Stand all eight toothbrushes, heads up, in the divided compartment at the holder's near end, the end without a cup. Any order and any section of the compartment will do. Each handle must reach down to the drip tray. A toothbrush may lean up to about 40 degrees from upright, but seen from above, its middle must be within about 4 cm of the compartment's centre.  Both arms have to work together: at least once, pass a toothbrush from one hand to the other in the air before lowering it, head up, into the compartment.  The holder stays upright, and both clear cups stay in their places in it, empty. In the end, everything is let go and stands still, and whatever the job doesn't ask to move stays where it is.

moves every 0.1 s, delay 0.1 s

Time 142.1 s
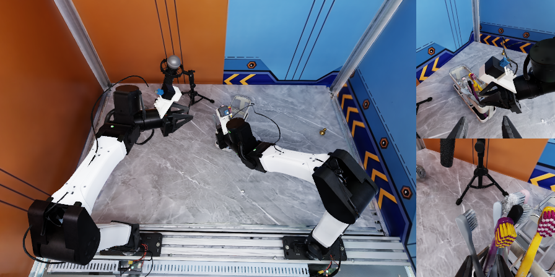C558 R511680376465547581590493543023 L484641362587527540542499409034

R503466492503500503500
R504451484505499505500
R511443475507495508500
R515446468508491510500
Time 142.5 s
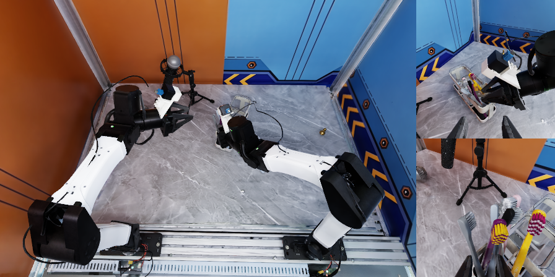C558 R512670373463544582590494544023 L484641362587527540542499409034

R527480467506488509483
R533509472505485508483
R537533484505486507493
R533538490507486507500
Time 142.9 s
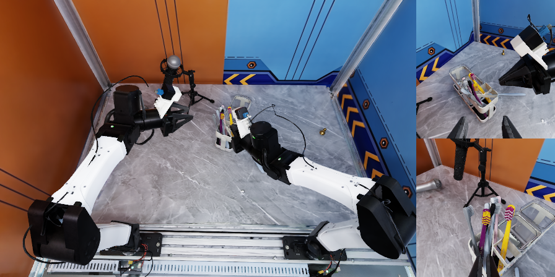C558 R523669365455539580587497550003 L484641362587527540542499409034

R520532493510487508500
R510529495511487508500
R502529499510489507500
R500527502508491506500
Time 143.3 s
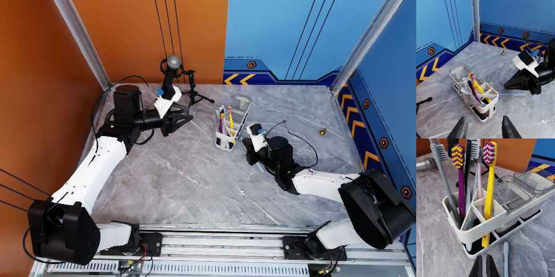C558 R534688363450539577583499555003 L484641362587527540542499409034

R493518507508493506500
R488512510508494506500
R486508510507495505500
R485505512506496504500
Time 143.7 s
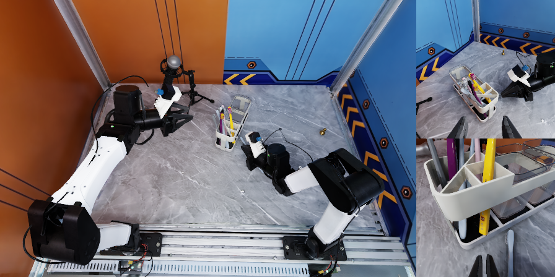C558 R533703365446539574581500559003 L484641362587527540542499409034

R486497511507497504500
R489495508506497504500
R492494503505497504500
R493493500504497503500
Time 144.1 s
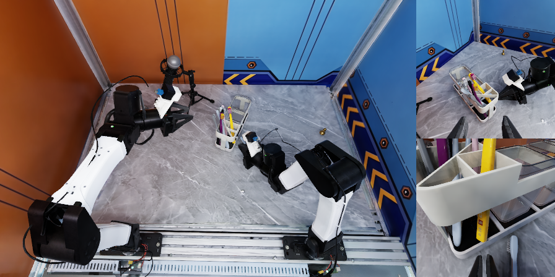C558 R532705368445537575581500559003 L484641362587527540542499409034

R494492499503497503500
R494492499503497503500
R494493499503497502500
R495493498502497502500
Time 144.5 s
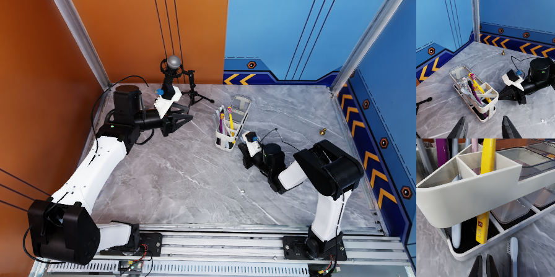C558 R531705369445536576581499559003 L484641362587527540542499409034

R495494498502498502500
R496496498
R498497499
hold
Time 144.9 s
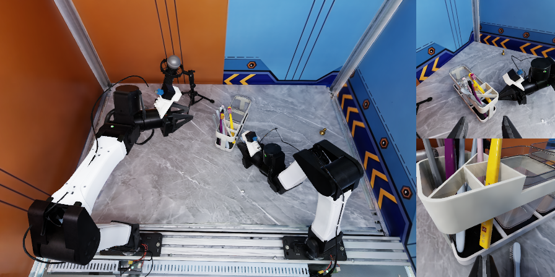C558 R530703369443533575580499560003 L484641362587527540542499409034

hold
R501502499
R501502499
R501502499
R501502499
R501502499
R501502499
R501502499
R501502499
R500503501
R499504503
R496508507
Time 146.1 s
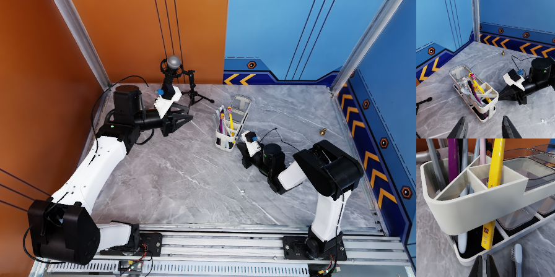C558 R530703368443533575579500561003 L484641362587527540542499409034

R493510511
R491507515500500501500
R490503516
R491499515
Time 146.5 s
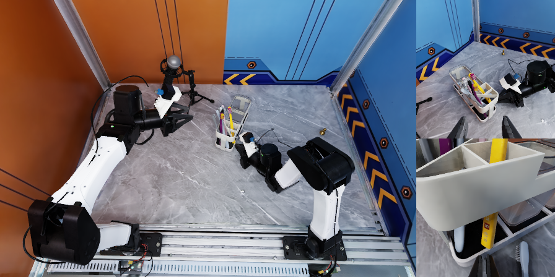C558 R528707370443535574579500561003 L484641362587527540542499409034

R492499513
R493499512
R493500512
R495501510
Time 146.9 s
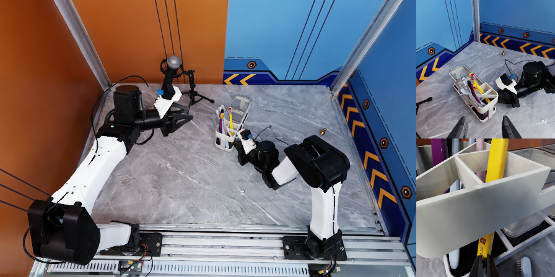C558 R526707374442532575579500561003 L484641362587527540542499409034

R496502507
R498503504
R499504503
R499504503
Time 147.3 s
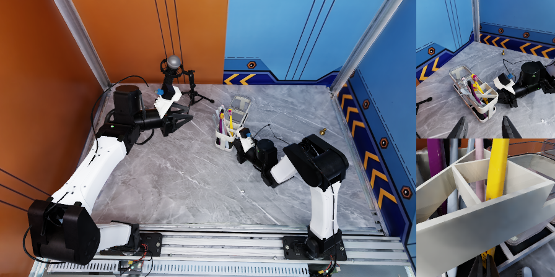C558 R525706375442532575579500561003 L484641362587527540542499409034

R499503503
R499503503
R500502502
hold
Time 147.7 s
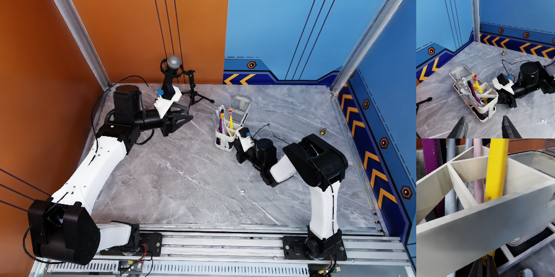C558 R525707376442533575579500561003 L484641362587527540542499409034

hold
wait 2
R502495499501500500500 L507500494500505500508
R503490497502500501500 L515500487500510500508
R508484490 L532497477500520500505
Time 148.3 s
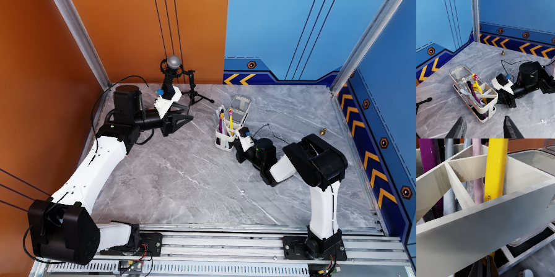C558 R525707376442533574579501561003 L484641361588527539541499409039

R513478484 L546494469499528499500
R520473475500500500500 L561488461500537497500
R523468472499500499500 L568487456500541496500
R526475471494501496500 L566488457499539496500
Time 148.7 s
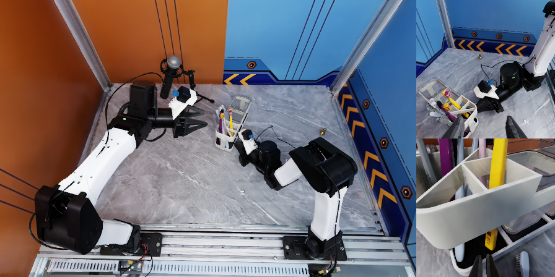C558 R528704370443535574579501561003 L499638354596526514514500401041

R527485471488502493500 L560490460499536496500
R524500474480502489500 L542493469498527496500
R523512474474503486500 L529495477498519497500
R523519476469504483500 L513498484498511498500
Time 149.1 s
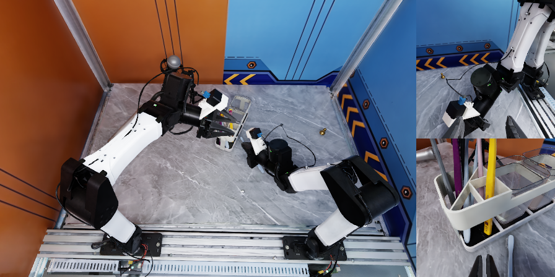C558 R534695363446544572581503559003 L518635343596522480479501402041

R523518478467505482500 L505498490498506499500
R524513477466505480531 L501498494498504500500
R526509474466506479531 L501499495498503500500
R528505471464506477516 L501499496498503500500
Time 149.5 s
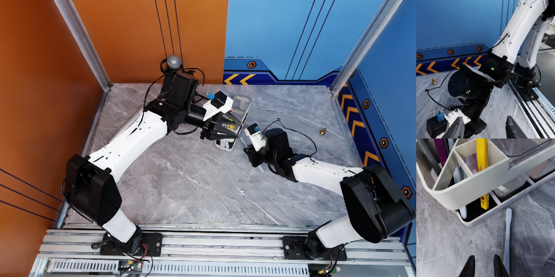C558 R538697360457570557583506555026 L520635341595521475474501403041

R530502468463506476500 L501501496498502500500
R529502469461505475500 L501501497
R530505468460505473500 L501500498
R527505470462504475500
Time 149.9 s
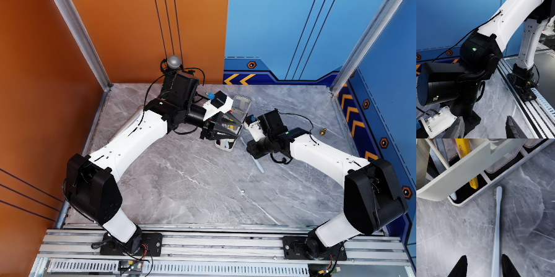C558 R542694358475590535587505548034 L520635341594520473473500404041

R525502473466503477500
R520500476474502483500
R517500479480502487500
R514499480486501491500
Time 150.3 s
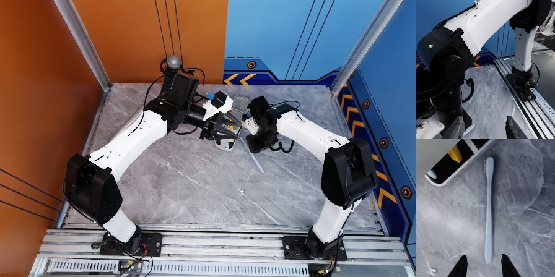C558 R545694357493599510589502545034 L520635341594520473473500404041

R511498484491501494500
R508498487494500497500
R506498490496500498500
R504498492497500499500
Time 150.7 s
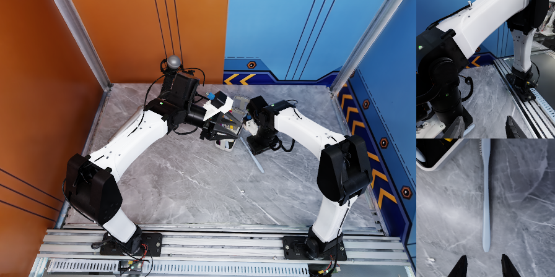C558 R547694354498600503590500544034 L520635341594520473472500404041

R504498493497500499500
R503498494
R502498496
R501498498
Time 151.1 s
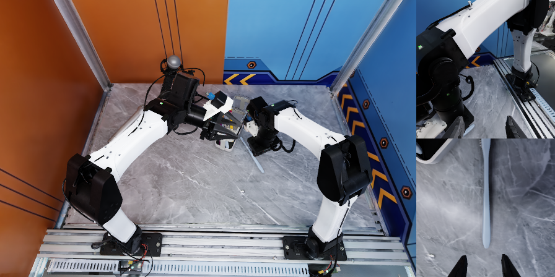C558 R548694353500600500590500544034 L520635341594520473472500404041

R500498500
R500498501
R499498501
R499498501
R499498501
R499498501
R499498501
R499498501
hold
R498504504502500501500
R497510508504500502500
R499525506503500502500
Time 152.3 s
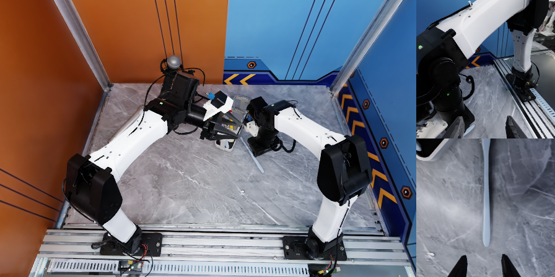C558 R548694353499600501590500544034 L520635341594520473472500404041

R502540501
R504547496499500499500
R504546497
R502540500499500499500
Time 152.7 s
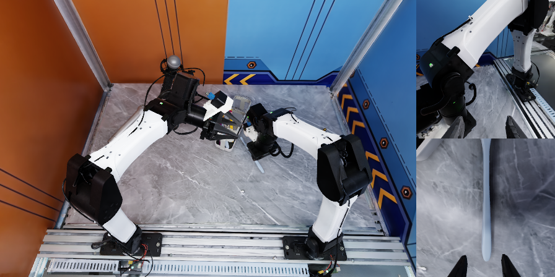C558 R548702352499600501590500544034 L520635341594520473472500404041

R502536499
R502528499
R503523497
R503518497497500499500
